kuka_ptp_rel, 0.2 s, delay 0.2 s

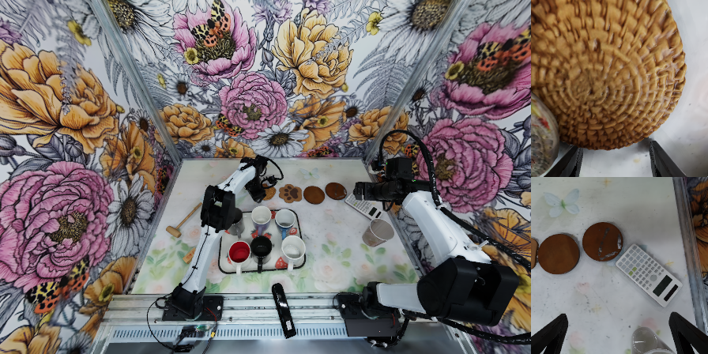R joints -10 81 70 -47 -3 -5, 356 -356 196, 54 -4 -84, -8 -100 0, 93. L joints -23 149 134 -73 3 37, 464 97 14, 2 -5 -100, -87 -50 1, 59. Camera -65 58 794, 65 -1 -76, -1 -100 0

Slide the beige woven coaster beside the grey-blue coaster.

L: PTP_REL {A1 1.22, A2 -1.37, A3 0.69, A4 1.51, A5 0.73, A6 -4.83}
L: GRIP(59.5)
